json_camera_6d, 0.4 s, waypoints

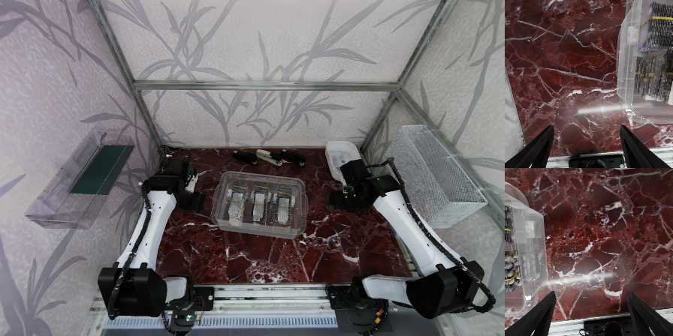R 329 142 785, 3 37 93, 99 11 -8, 82. L -228 139 788, 0 38 93, 99 12 -4, 79. Camera 883, 1 -63 -77
{"right": {"position": [0.329, 0.142, 0.785], "rotation": [0.128, -0.922, 0.364, 0.991, 0.107, -0.079], "gripper": 0.082}, "left": {"position": [-0.228, 0.139, 0.788], "rotation": [0.126, -0.919, 0.372, 0.992, 0.118, -0.045], "gripper": 0.079}}

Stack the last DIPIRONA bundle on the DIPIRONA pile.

{"right": {"position": [0.329, 0.142, 0.785], "rotation": [0.128, -0.922, 0.364, 0.991, 0.107, -0.078], "gripper": 0.081}, "left": {"position": [-0.237, 0.143, 0.780], "rotation": [0.126, -0.923, 0.364, 0.992, 0.105, -0.076], "gripper": 0.080}}
